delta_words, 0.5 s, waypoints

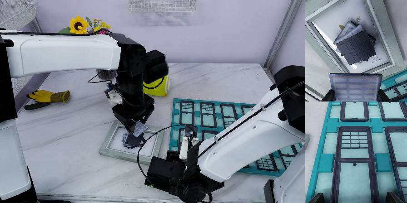R 94 536 323, 12 59 80, 99 -1 -14, 69. L -59 445 374, 0 100 -1, 68 0 74, 47. Camera 558, -2 68 73, 100 2 0

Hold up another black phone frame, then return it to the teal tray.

R down 2 tipleft 1 close 21 L right 9 up 1 near 4 cw 2 close 3
